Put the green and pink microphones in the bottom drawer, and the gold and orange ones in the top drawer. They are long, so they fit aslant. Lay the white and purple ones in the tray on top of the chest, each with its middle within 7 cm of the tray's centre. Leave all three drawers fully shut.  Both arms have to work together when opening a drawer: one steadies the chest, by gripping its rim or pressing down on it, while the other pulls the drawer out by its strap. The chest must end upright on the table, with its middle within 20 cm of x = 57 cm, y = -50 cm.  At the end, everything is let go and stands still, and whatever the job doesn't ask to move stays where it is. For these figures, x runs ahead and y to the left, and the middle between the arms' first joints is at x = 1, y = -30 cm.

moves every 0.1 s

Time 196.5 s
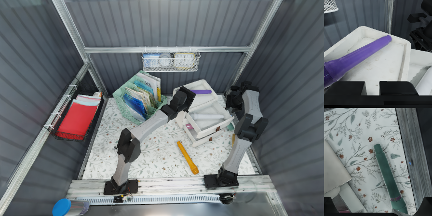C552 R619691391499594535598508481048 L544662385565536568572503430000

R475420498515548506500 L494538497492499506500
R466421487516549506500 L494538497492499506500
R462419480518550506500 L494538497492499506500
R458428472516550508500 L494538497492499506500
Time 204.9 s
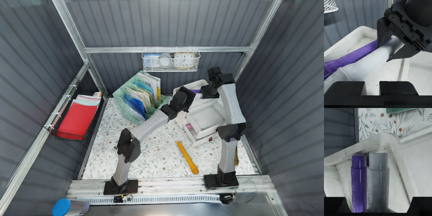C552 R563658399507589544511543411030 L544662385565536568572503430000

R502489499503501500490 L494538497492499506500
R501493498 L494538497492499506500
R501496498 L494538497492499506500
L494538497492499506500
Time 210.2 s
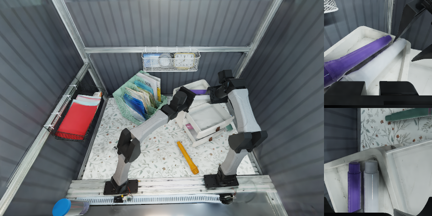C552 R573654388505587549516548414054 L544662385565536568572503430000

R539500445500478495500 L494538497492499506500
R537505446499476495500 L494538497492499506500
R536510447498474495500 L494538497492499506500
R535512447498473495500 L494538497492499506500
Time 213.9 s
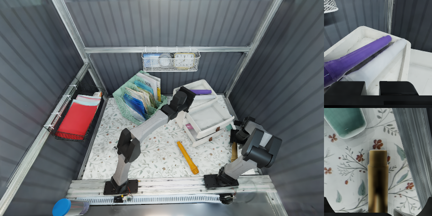C552 R624724333511599507596491472054 L544662385565536568572503430000

R500503498 L494538497492499506500
L494538497492499506500
L494538497492499506500
L494538497492499506500
L494538497492499506500
L494538497492499506500
L494538497492499506500
R501499500500500501460 L494538497492499506500
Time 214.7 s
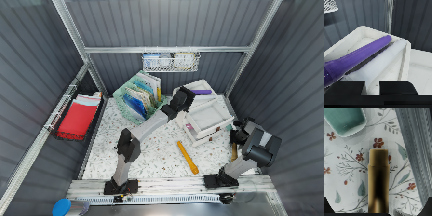C552 R624724333511599507596491472047 L544662385565536568572503430000

R501499501500500500460 L494538497492499506500
R500499501501500500460 L494538497492499506500
R500499501501500500470 L494538497492499506500
R500499501500500500470 L494538497492499506500
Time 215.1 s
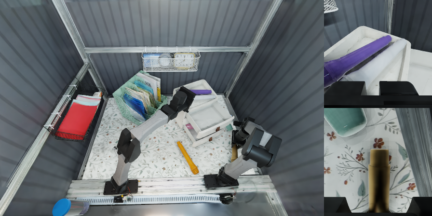C552 R624724333511599507596491472030 L544662385565536568572503430000

R500499501500500500470 L494538497492499506500
R500482501 L494538497492499506500
R500466501 L494538497492499506500
R499445507506505498490 L494538497492499506500
R500430515513509495490 L494538497492499506500
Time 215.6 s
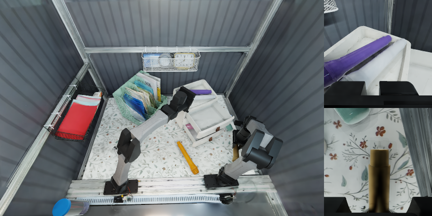C552 R622715329508600502596493471030 L544662385565536568572503430000

R491425517520520493490 L494538497492499506500
R481428516524529492490 L494538497492499506500
R471432516525534497490 L494538497492499506500
R466433518525535502490 L494538497492499506500
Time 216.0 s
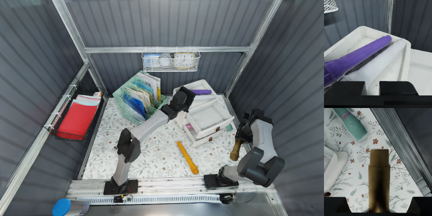C552 R616693332518597518585494448030 L544662385565536568572503430000

R466434524525533510490 L494538497492499506500
R464435527524529516490 L494538497492499506500
R461436532523523525490 L494538497492499506500
R458436535523518530490 L494538497492499506500
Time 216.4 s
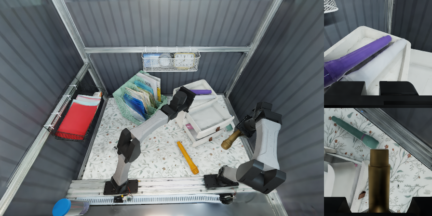C552 R607673339511593534567518428030 L544662385565536568572503430000

R456438539523516530490 L494538497492499506500
R455442541521517528490 L494538497492499506500
R451450544516523519490 L495538497492499506500
R449455547513529510490 L494538497492499506500
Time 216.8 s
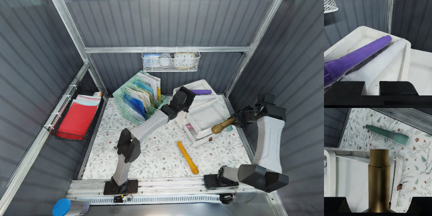C552 R592657351499585552550546426030 L544662385565536568572503430000

R455464550508539498490 L494538497492499506500
R466473550504548490490 L494538497492499506500
R486499541498545487490 L494538497492499506500
R503519534495539486490 L494538497492499506500
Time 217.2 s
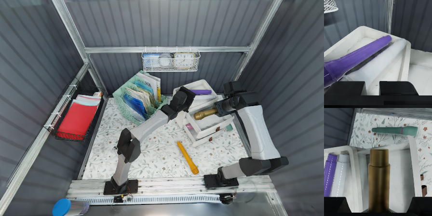C552 R576654363521586546532539413030 L544662385565536568572503430000

R514516521498528490490 L494538497492499506500
R512502514503518493490 L494538497492499506500
R507490508507510497490 L494538497492499506500
R503488505506505498490 L494538497492499506500
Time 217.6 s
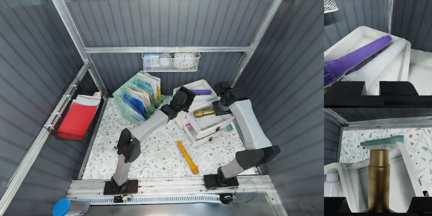C552 R580658366535586538519533408030 L544662385565536568572503430000

R501489504505503499490 L494538497492499506500
R500490503504502500490 L494538497492499506500
R499493502503501500490 L494538497492499506500
R500496501 L494538497492499506500
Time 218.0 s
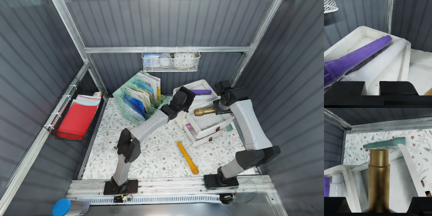C552 R580656367536584540517536408030 L544662385565536568572503430000

R499498500 L494538497492499506500
L494538497492499506500
L494538497492499506500
L494538497492499506500
L494538497492499506500
R499509500497501500490 L494538497492499506500
R499519501494502500490 L494538497492499506500
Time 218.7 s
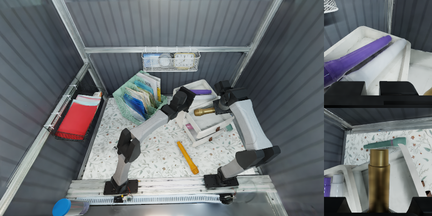C552 R580656367536584540516537408030 L544662385565536568572503430000

R498528502491503500490 L494538497492499506500
R498537502488503499490 L494538497492499506500
R497541501486503499490 L494538497492499506500
R496541500486502500490 L494538497492499506500
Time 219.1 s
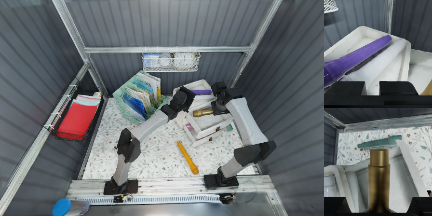C552 R579663368538587533514530406030 L544662385565536568572503430000

R494535504488502500490 L494538497492499506500
R492530507490501501490 L494538497492499506500
R489526510491501503490 L494538497492499506500
R489521512493501505490 L494538497492499506500
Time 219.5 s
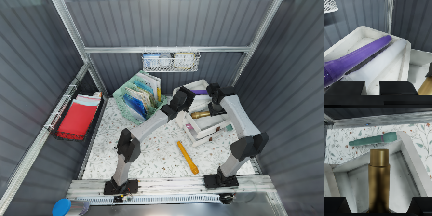C552 R578671371539589524513521403030 L544662385565536568572503430000

R490519511494501509490 L494538497492499506500
R492520508494501513490 L494538497492499506500
R494523505494501516490 L494538497492499506500
R496526503495500517490 L494538497492499506500
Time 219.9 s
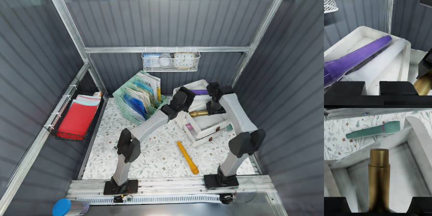C552 R575674374529593522509520402030 L544662385565536568572503430000

R496532498493499517490 L494538497492499506500
R495532494494498518490 L494538497492499506500
R496521494496498514490 L494538497492499506500
R497512492497498509490 L494538497492499506500
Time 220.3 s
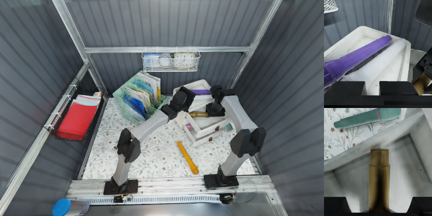C552 R575682375516597519505518402030 L544662385565536568572503430000

R498507492497498505490 L494538497492499506500
R499505492498498503490 L494538497492499506500
R500505493498498502514 L494538497492499506500
R500505493498498502513 L494538497492499506500
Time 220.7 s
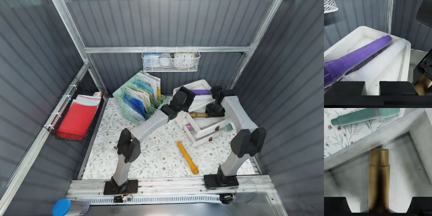C552 R574683374514597518506517402037 L544662385565536568572503430000

R501504495498499502513 L494538497492499506500
R501501497 L494538497492499506500
L494538497492499506500
L494538497492499506500
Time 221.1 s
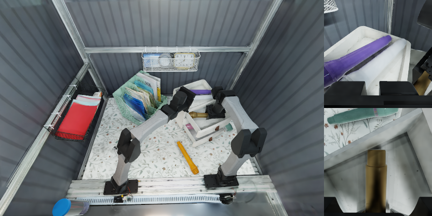C552 R574683373512598517506516401042 L544662385565536568572503430000

L494538497492499506500
L494538497492499506500
L494538497492499506500
L494538497492499506500
L494538497492499506500
L494538497492499506500
L494538497492499506500
L494538497492499506500
L494538497492499506500
R500494500 L494538497492499506500
R500488500 L494538497492499506500
R500474500503500500500 L494538497492499506500
